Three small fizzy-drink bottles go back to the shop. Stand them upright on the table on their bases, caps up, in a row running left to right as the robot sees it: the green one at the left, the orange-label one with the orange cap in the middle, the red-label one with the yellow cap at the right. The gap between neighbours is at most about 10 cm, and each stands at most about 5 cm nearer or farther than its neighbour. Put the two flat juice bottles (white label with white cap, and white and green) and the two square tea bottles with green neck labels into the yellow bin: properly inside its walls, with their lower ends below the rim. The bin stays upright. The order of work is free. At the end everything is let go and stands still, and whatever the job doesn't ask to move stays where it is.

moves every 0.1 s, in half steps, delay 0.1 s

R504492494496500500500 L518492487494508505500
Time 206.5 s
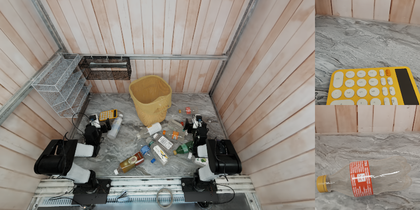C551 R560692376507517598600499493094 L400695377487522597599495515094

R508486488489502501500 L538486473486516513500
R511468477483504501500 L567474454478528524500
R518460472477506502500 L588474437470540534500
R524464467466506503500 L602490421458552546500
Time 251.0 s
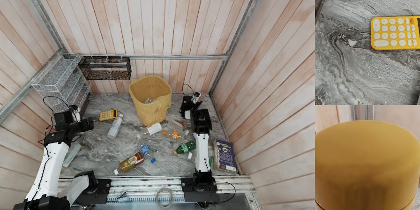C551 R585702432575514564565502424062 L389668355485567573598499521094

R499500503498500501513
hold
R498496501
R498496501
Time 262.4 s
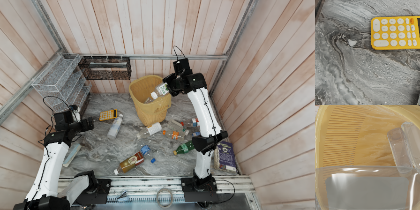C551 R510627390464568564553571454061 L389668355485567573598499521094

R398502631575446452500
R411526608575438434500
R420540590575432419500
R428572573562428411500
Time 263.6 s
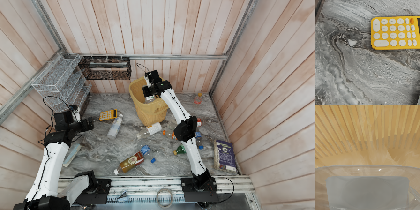C551 R480664414463571559589508546061 L389668355485567573598499521094

R478548519506490489500
R482534519507492492500
R486528522506496495500
R486526522507496497500
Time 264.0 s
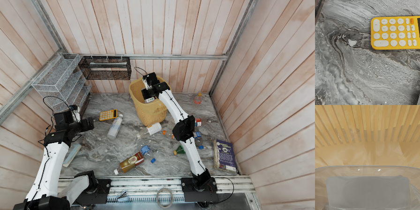C551 R479668414465574558587503549061 L389668355485567573598499521094

R486526522505498497500
R485522520506498499500
R485522520506498499500
R486518517506498499500
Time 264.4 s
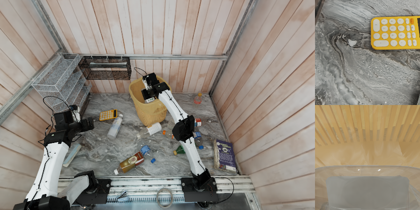C551 R478669415466574558587502549061 L389668355485567573598499521094

R490512516
R493506510
R498498505
R501492502
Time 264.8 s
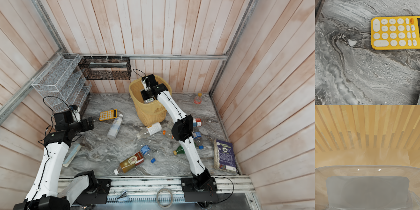C551 R477672417466573559587500550061 L389668355485567573598499521094

R502492499
R501494497
R501494497
R501494497
R502494499
R501494497
R501494497
R501496497
R501496497498500501522
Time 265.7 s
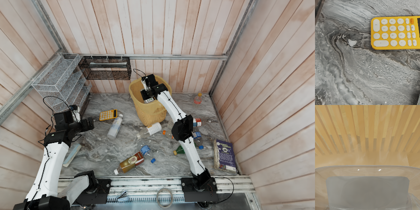C551 R477672417465573560587500550061 L389668355485567573598499521094

R501496497500500500522
R501496497500500500513
hold
hold
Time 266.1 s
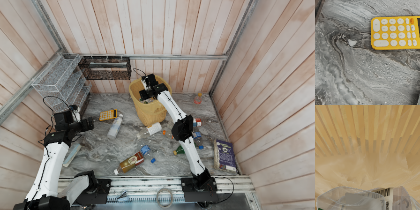C551 R477671417465572560587500550082 L389668355485567573598499521094

hold
R510466498505500502500
R521432497512502503500
R533378487522502505500
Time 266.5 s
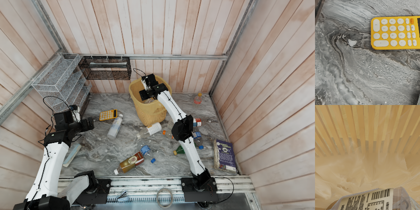C551 R477671417465572560587500550082 L389668355485567573598499521094

R548324475532502507500
R563302451533500505500
R571310430529498500500
R583358399513492490505
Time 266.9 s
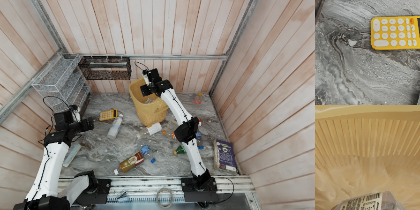C551 R480655414463565566586497550082 L389668355485567573598499521094

R589410379499486478505
R595464359486480465500
R597494347479474459500
R598524340477468451500
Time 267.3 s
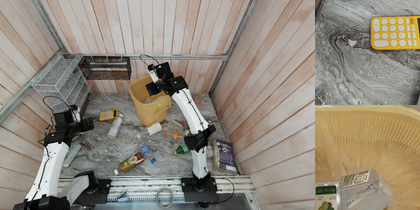C551 R493633393464564567582488556086 L389668355485567573598499521094

R596544336480462448500
R591568341483456444500
R585576346486450442500
R580580355491444442500
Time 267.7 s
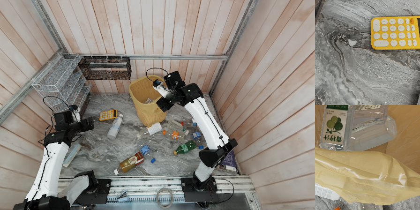C551 R508640367471580553566476571086 L389668355485567573598499521094

R576584359493440442500
R576586359491434442500
R576586361491432442500
R575584363490428445500
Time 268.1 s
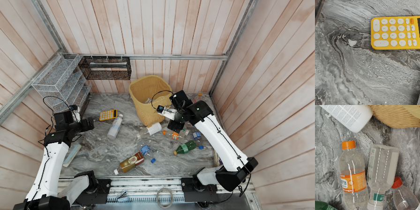C551 R520653344481589542534466588086 L389668355485567573598499521094

R577584363488424446500
R570574381489430452500
R562566396489434457500
R547548425488450466500
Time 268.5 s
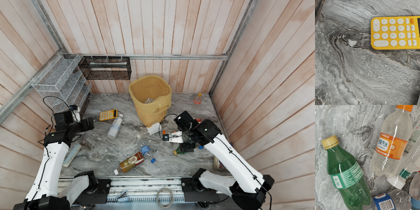C551 R530666323489594533492466594086 L389668355485567573598499521094

R538536445489462472500
R527522468492478482500
R519514480494486487500
R516508486494492492500
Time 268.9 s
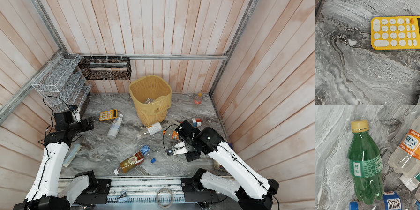C551 R534670316493595529472470591086 L389668355485567573598499521094

R512508488494496492500
R512508488495498494500
R512508488493498494500
R510506489495498494500
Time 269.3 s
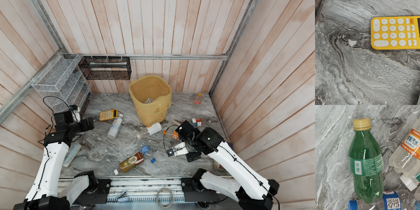C551 R535671316494596529469471591086 L389668355485567573598499521094

R507504492
R504504494
hold
hold
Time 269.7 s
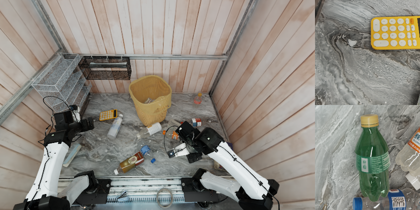C551 R536671314496596527468473591086 L389668355485567573598499521094

hold
hold
R500528515499502494500
R503558530498502486500
R505602553496502478500
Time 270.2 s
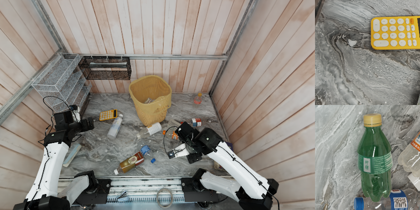C551 R536674314498597526467475591086 L389668355485567573598499521094

R503624573498500472500
R501636583500498476500
R498634587504494480500
R500616580509494491500
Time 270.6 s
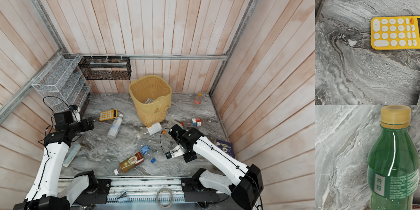C551 R539696320516597517464490593086 L389668355485567573598499521094

R500596571513494500500
R499576560515496504500
R499566551513496505500
R498550543511496504500
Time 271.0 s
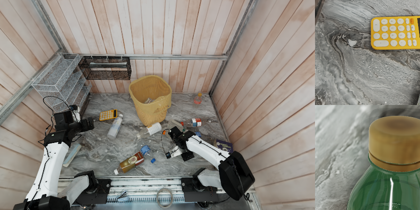C551 R541712327520596518463491592086 L389668355485567573598499521094

R499540536509498505500
R496522530508498503500
R497512521505498502500
R498506514
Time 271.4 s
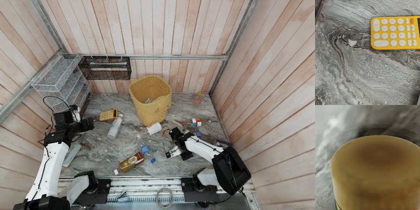C551 R541718330518596520462488592086 L389668355485567573598499521094

R502504510
R503504505
R504504505
R503504503500502500495
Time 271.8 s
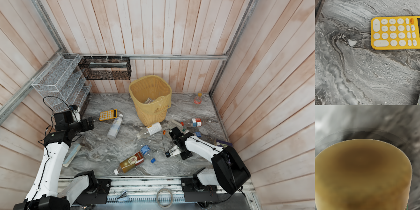C551 R540718331517596522461486591086 L389668355485567573598499521094

R503502503500502500495
R503500501500500500490
R502500499500500500490
R500500500500500500490
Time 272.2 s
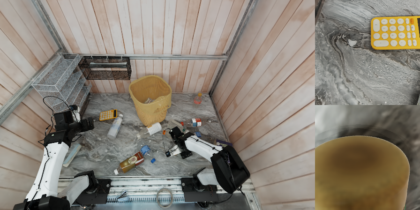C551 R541719332518596522462486591076 L389668355485567573598499521094

R500500500500500500490
R500500500500500500490
R500500500500500500490
R500500500500500500490
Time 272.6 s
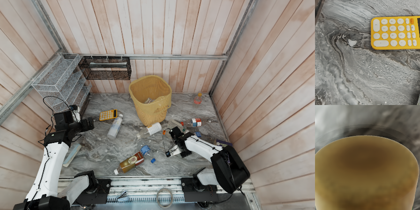C551 R541719332518596522462486591062 L389668355485567573598499521094

R500500500500500500490
R500500500500500500490
R499500498500500500495
R500500500500500500495
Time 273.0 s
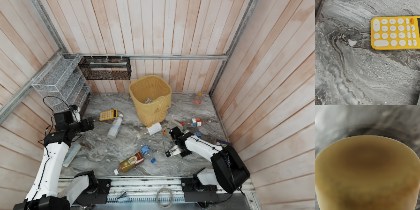C551 R541719332518596522462486591059 L389668355485567573598499521094

R501468497500500500495
R501436497500500500505
R500394500
R497366503
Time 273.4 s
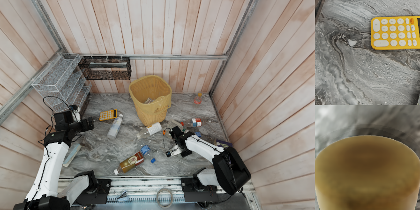C551 R541717331518596521461488591059 L389668355485567573598499521094

R500380496
R509408482494500496500
R512450474491500495500
R510472480492500497500
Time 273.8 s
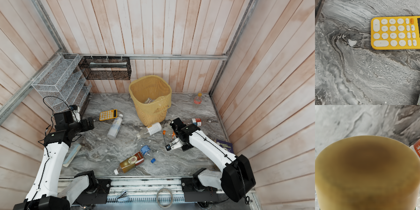C551 R540698334516596524462483591059 L389668355485567573598499521094

R505482487
R500482496
R497482499
R496482502
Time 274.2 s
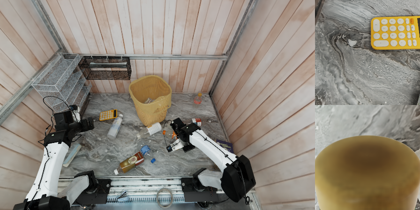C551 R541697332519596520461488591059 L389668355485567573598499521094

R496484502
R496490502
R497496499
hold
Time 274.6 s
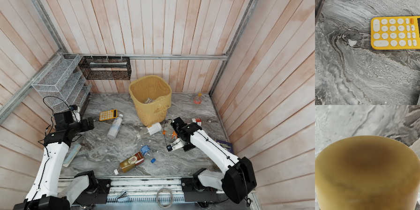C551 R541695332518596522461486591059 L389668355485567573598499521094

hold
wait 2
R500494524510520511500
R501488546516540521500
R502478585527568540500
